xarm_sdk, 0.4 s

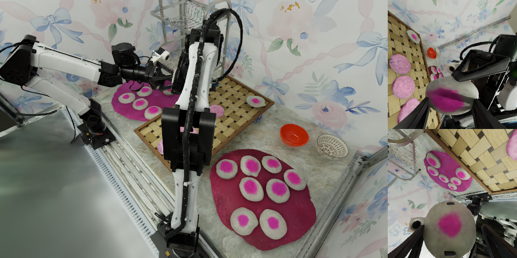R 295 64 269, -10 70 -71, -76 -52 -40, 92. L 295 84 260, 57 -82 -3, -32 -25 91, 63. Camera -20 -375 672, 41 46 -79, 74 -67 0
right.set_servo_cartesian([294.7, 64.1, 269.5, -150.7, 35.5, -37.7])
right.set_gripper_position(843)
left.set_servo_cartesian([294.7, 83.7, 259.8, 91.7, -23.8, 34.2])
left.set_gripper_position(583)

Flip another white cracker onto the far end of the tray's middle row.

right.set_servo_cartesian([298.7, 79.5, 260.2, -149.3, 33.4, -35.9])
right.set_gripper_position(850)
left.set_gripper_position(490)
